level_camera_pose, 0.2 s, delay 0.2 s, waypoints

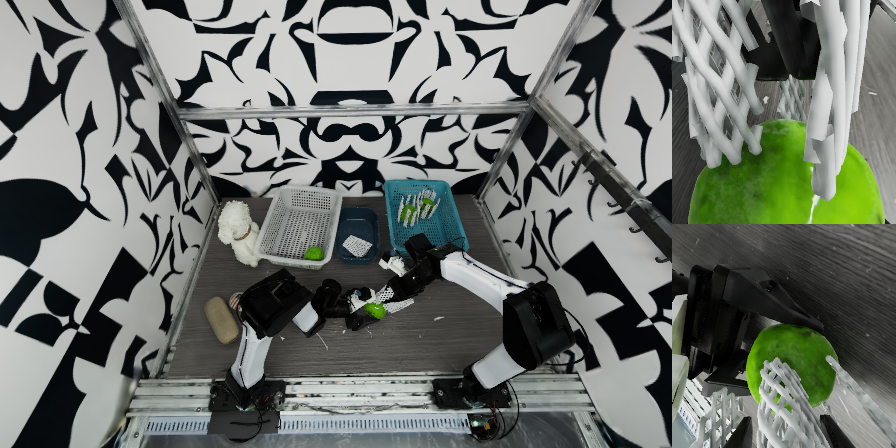R 158 811 369, -56 82 -11, 71 54 45, 40. L 116 883 362, 93 34 13, 14 -2 -99, 66. Camera 907, 0 78 63, 100 0 0
R539703342444582489571554545040 L529721340593534513514498401066

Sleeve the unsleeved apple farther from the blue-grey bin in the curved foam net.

R545695344443582490574556536042 L529721340593534513515498401056
